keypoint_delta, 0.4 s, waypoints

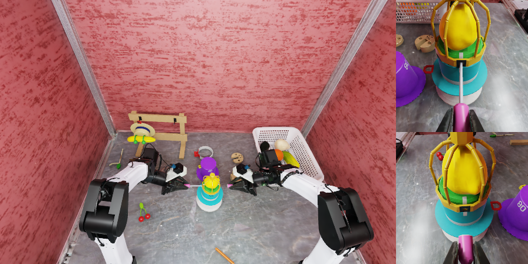R 157 753 416, -88 48 3, 3 0 100, 13. L -43 758 417, 89 45 -3, -1 -4 -100, 14. Camera 888, 1 72 69, 100 -2 0

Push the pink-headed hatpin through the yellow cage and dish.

R500500500500500513500500487 L515495500496506517496504488
